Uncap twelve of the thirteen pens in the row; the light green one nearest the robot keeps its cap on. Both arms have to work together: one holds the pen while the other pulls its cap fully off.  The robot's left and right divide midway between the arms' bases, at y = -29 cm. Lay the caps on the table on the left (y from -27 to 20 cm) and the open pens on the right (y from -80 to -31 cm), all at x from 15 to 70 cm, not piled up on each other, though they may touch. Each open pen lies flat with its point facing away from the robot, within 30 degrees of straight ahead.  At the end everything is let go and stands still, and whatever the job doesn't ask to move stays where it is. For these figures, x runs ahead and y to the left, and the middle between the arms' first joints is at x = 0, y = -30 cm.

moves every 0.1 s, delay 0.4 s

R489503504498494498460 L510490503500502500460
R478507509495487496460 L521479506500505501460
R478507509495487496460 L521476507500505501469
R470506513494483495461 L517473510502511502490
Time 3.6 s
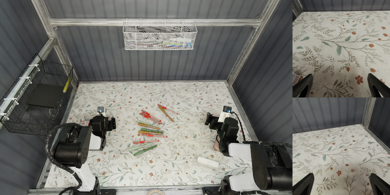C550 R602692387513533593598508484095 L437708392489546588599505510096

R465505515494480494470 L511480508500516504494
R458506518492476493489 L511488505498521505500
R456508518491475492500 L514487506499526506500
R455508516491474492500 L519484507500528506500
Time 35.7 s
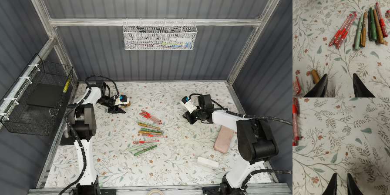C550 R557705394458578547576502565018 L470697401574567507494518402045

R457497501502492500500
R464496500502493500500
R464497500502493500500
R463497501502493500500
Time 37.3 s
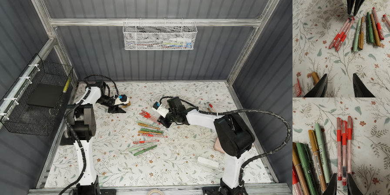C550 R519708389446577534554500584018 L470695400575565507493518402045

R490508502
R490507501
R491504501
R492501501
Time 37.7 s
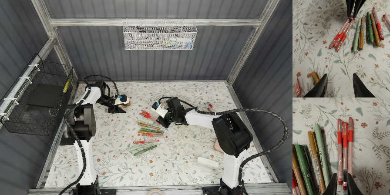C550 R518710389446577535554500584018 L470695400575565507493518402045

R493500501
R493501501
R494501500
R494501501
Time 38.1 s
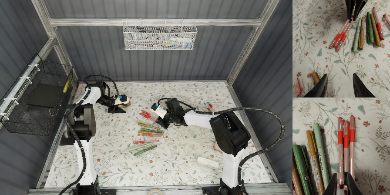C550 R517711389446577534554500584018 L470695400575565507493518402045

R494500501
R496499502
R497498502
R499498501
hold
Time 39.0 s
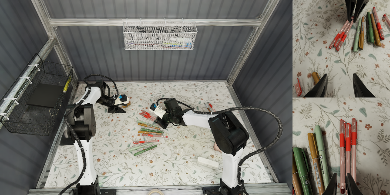C550 R515711390445576534553500585018 L470695400575565507493518402045

R493499499
R495500499
hold
hold
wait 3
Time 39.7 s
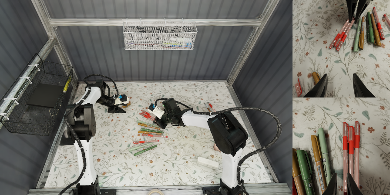C550 R513711389445576535552499585018 L470695400575565507493518402045

R501503500499500500508
R501505500498500500508
R501507500498500500505
R500508500
R500507500498500500500
R500506501
R501507500498500499495
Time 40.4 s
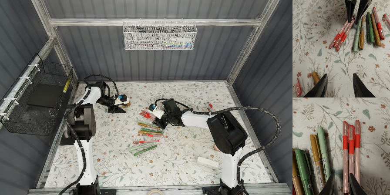C550 R513713389446577534552499585026 L470695400575565507493518402045

R502509498497500499495
R503511497496500499500
R503513496496500498500
R503515496496500498500
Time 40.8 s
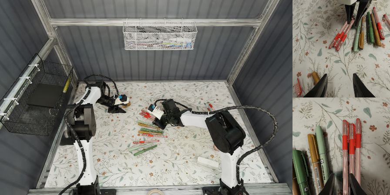C550 R513713390445576534552499585024 L470695400575565507493518402045

R504518495496500498500
R500500500500500500500
R500500500
hold
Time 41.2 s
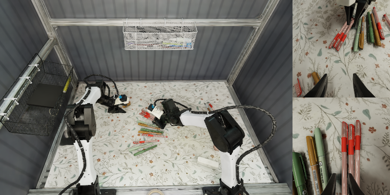C550 R512714391445576535552498585021 L470695400575565507493518402045

hold
R502502498
R502503498
R502502498
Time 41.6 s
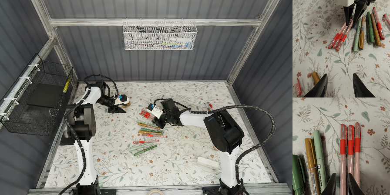C550 R511713392444575536552498585021 L470695400575565507493518402045

R501502498
R501501499
hold
R501498499501500500500
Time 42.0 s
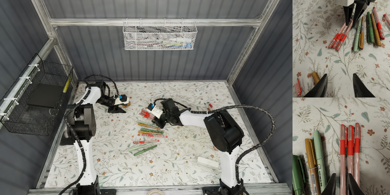C550 R512713392445575535552498585021 L470695400575565507493518402045

R501495499
R501494499
R501496499
R501498499
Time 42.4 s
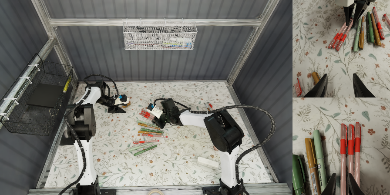C550 R512714392445576535552498585021 L470695400575565507493518402045

R501500499
R501502499500500500500
R501505499
R501506499
R501508499499500499495
R501510499499500499495
R501512499498500499495
R501514498
R501514498
R501512499
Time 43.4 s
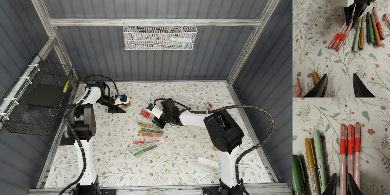C550 R511714392445576535552498585017 L470695400575565507493518402045

R501512499
R502512498
R503512497
R503512496
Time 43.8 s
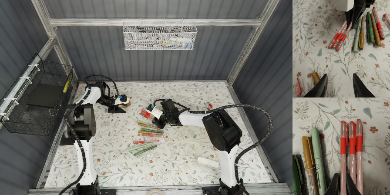C550 R511716392445576535552499585015 L470695400575565507493518402045

R504512495
R500500500500500500500
R500500500
hold
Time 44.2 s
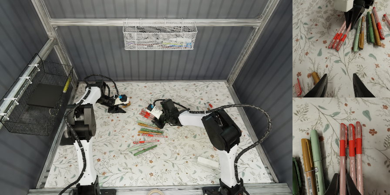C550 R511716393444575536552498586015 L470695400575565507493518402045

hold
R500500500500500500495
R500500500500500500495
R501500500500500500495
R501500500500500500495
R501500500500500500495
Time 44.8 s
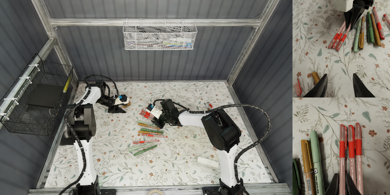C550 R510716393444574536552498586013 L470695400575565507493518402045

R501500500500500499495
R501500500500500499495
R501500500500500499495
R501485500502500501507 L513501498500502500500
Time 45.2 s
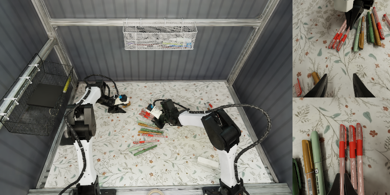C550 R510716393443574535551499586008 L470695400575565507493518402045

R500470500505500503500 L526503497501505500500
R500470500505500503500 L525503497501504500500
R504460499503494503500 L529505497501504500500
R506450500502488503500 L529506497502504500500
R513447498502482504500 L532508496502505500500
R520445500502479505500 L536509495502505500500
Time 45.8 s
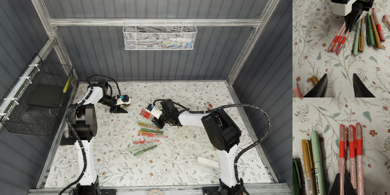C550 R511715392444575535552498585008 L477695400576565504488520403045

R526453495501477505500 L537508495501505500500
R525462490500476505500 L532510496500504500500
R515469488501480505500 L519509498
R504472489502485506500 L515507499
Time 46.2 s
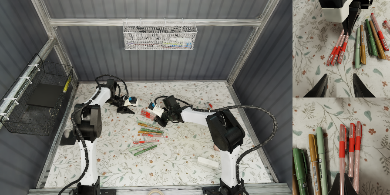C550 R516709392443577527543500590008 L487696399576565501481524405045

R495473492504490506500 L513504499
R492472496505493506500 L510504499
R492471500506495507500 L511504497
R492471501506496507500 L511503496
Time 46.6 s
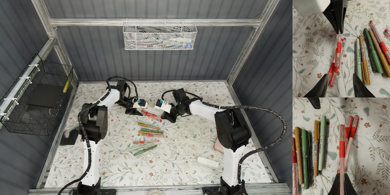C550 R525707391440579515530505595008 L497698397576565497476524406045

R493473502506497506500 L509502497
R494479503505498505500 L508502497
R497489503503499503500 L508500498
R499499501 L507500497
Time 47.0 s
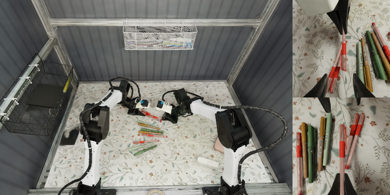C550 R525705389438578512525505597008 L500699396576565498476524406045

R500503501 L508500497
R500503501 L505499497
R501503501 L502497499
R501504501 L499497499
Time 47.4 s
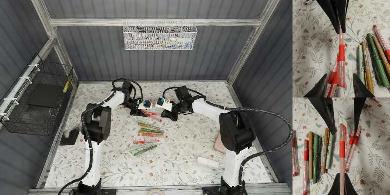C550 R523699390434574514523502597008 L503700396576566497477523406045

R501504500 L499496499
R501504500 L499496499
R501504499 L498496499
R501504499 L499495499
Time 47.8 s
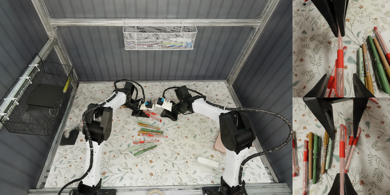C550 R523699390434574515523501597008 L505701395575566497477523405045

R501504499 L499493500
R501504499 L500492501
R501504499 L500491501
R501504499 L500494501
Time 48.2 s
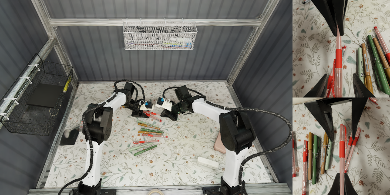C550 R523698390434574515523501597008 L505702395575566497477521405045

R501504499
R501504499
R501503499 L500502500
R501503500 L500502500
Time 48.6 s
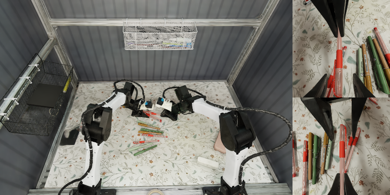C550 R523698390434574515523501597008 L505700395576566498478523405045

R501502500
R501502500
hold
hold
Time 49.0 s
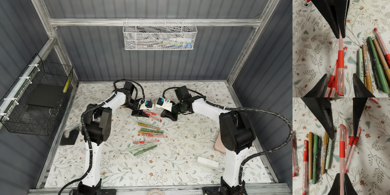C550 R523699390435574515523501597008 L505699395576566499478523405045

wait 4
R500501500499500500490 L500501500500501500460
L500501500500501500460
L501501500500501500475
L501501501500500500489
L501501501500500500489
L500501501500500500489
R507503499497502497493 L492502505501498502490
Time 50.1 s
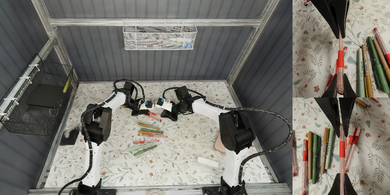C550 R523699390435574515523501597008 L505700395575566498478524405012

R515507497495504494493 L485503510501496505490
R522510495493505491493 L478504513502494507490
R528514492491507488493 L471505517502492509490
R535516490489508486493 L463507519502490511490
R542520488487509483493 L456507522503488513490
R551516486487509483493 L448504524503488512490
R559514484488509484493 L440501526503489512490
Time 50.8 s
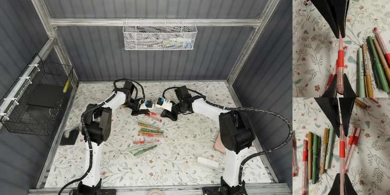C550 R523699390435574515523501597008 L505699395575566499477523405012

R572515489489515485493 L433503532501484511490
R569518489489516484493 L438506531501484510490
R557509497495516491493 L453510523497484505490
R534494504502512497493 L479512510494489502490
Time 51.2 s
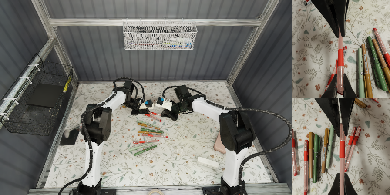C550 R524698390435574514523502597008 L503698396574567499477523406012

R533488510506514500493 L486512510492488498490
R540485518508518501493 L480512516492484497490
R540485520509518501493 L477510519493484497490
R540486521509518502493 L474507522494482496490
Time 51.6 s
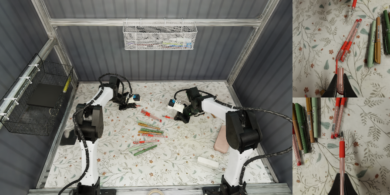C550 R545707388449585513541511591008 L484698406568572513493524403012

R539486522509519502493 L474507523494482495490
R537486520509518502493 L478506521494483495490
R539486521509518501493 L478507522494483494490
R540485522510519501493 L477507522494483494490
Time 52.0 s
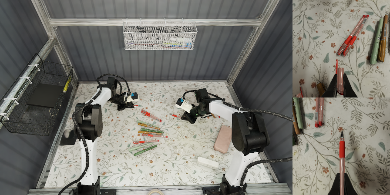C550 R557707391452584524556508583008 L479701410567572517506517402012

R538485521510518501493 L479506521495484494490
R540485521510519501493 L478508521495483493490
R541484522510519501493 L479511521495483493490
R539483522510518501493 L481512520495484493490
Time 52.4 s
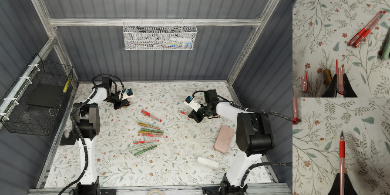C550 R570708396457583535570507571008 L472703416566571523523511403012

R541486522510519501493 L485518517495485494490
R541490521510519501493 L489521514496486494490
R538493519509518500493 L492521511497487495490
R534505518508519500493 L494524506497491496490
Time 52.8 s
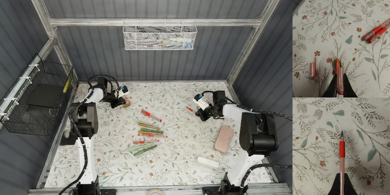C550 R582708401463581545582505557008 L465705421565570530538504408012

R529517517508519500493 L494526504498494497490
R520523512506514500493 L494521503499496498490
R515520509505509500493 L494516501499497499490
R510504511507506499493 L495510500499497499515
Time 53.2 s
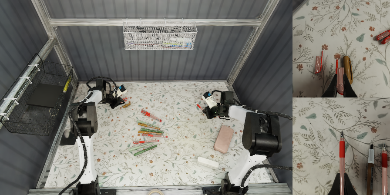C550 R593708405472578556591503542008 L463710424564569535548500412012

R508499508505504499493 L496509500499498499515
R507498504503503499514 L497494498500501499513
R506499503502503499512 L498479497501504500500
R506498503502502499509 L498477497501505500500
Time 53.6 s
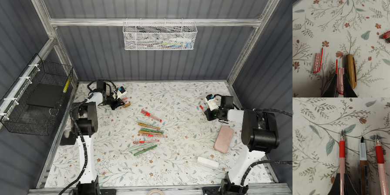C550 R597716407476576560594503533008 L463713425564568536550499413013

R501484502502501499500 L501472497504510500500
R495470500502498499500 L503475494505514500500
R490459500502496499500 L504477492505517500500
R477457499503493499500 L506483489504518500521
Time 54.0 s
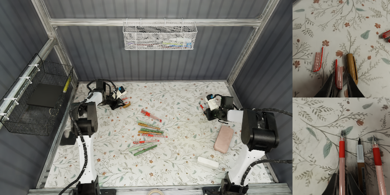C550 R597716408477576561595502532019 L462711425564569535548499412025

R464461500504490499500 L507490485502519500521
R453472497503488499500 L509495481501519500511
R450481495501487499500 L511495480501519500500
R452483495502488499500 L513494478502520499500
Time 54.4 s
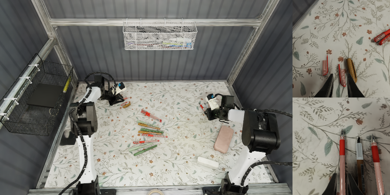C550 R597711407477576560595503532019 L463701426567567532536508407035

R454482496503488499500 L515493479502520499500
R454480498504488499500 L516494478502520499500
R454480498505488499500 L517495477502520499500
R454480498505489499500 L519496476502521499500
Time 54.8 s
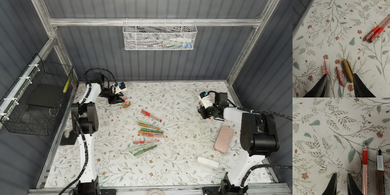C550 R582709405469577556590503544019 L464698424571567523520513403046

R453480499505489499500 L515498480500515499500
R453480500505489499500 L510500484498510498500
R453482500504489500500 L506501486496505498500
R454486499503489500500 L505501491497503498500
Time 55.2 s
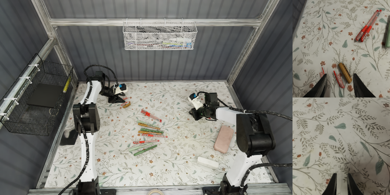C550 R567709402463578551583503555019 L467696421573567514501519402046

R453491497502489500500 L505501493497502498500
R453495495501489499500 L504501493497502498500
R453495495500489499500 L503501495497501498500
R453494495501489500500 L502500497
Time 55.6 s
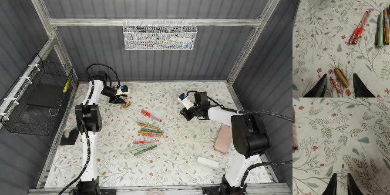C550 R552705402457576549576501565019 L469696418573567509494520402046

R455494496501490500500 L502499499
R468494497501493500500
R472497497501493500500
R475499498501494500500
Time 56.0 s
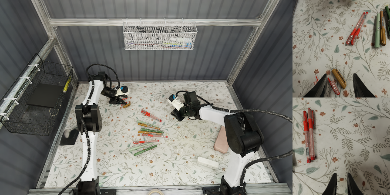C550 R538706400452576543567500574019 L470696417574566506493517402046

R474501498501493500500
R474500498501493500500
R477498499502494500500
R483494500502496500500
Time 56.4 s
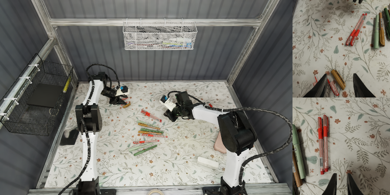C550 R529707399449577540562501578019 L470696416575566506493517402046

R487496500502496500500
R490498501502497501500
R491501501502497501500
R490501501502497501500
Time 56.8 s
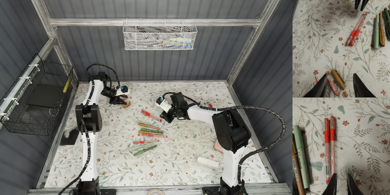C550 R523710398448577536559501581019 L470696416575566506493517402046

R489501501503497501500
R490500501503497501500
R490497500503497501500
R492496500503497501500
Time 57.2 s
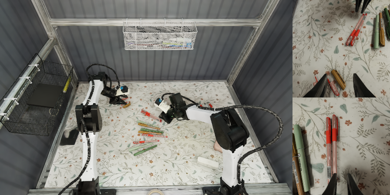C550 R523711398448578536558501581019 L470696416575566506493517402046

R492495500503497501500
R492495499502497501500
R493496499502497501500
R494496499502497500500
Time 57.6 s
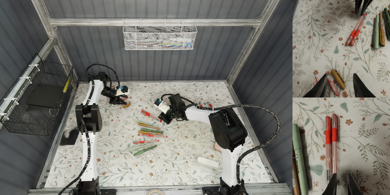C550 R522713398448578536558501582019 L470696416575566506493517402046

R495496500
R497497500
R498497501
R499497502
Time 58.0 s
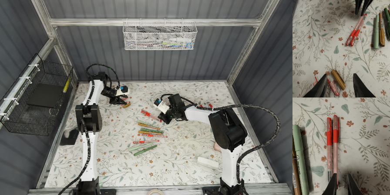C550 R521712398447577536557501582019 L470696416575566506493517402046

R499497502
R499497502
R499498501
hold
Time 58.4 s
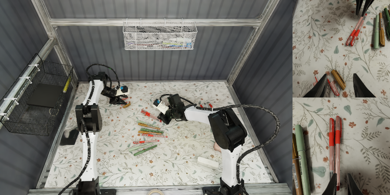C550 R520712397447577536556500583019 L470696416575566506493517402046

hold
hold
R500501500499500500509
R500504500499500500509
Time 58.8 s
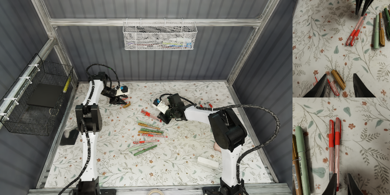C550 R520712398447577536556499583019 L470696416575566506493517402046

R500506500499500500506
R501510499498500499500
R501511499
R501510499498501499500
R501509500498501499495
R501509500498501499495
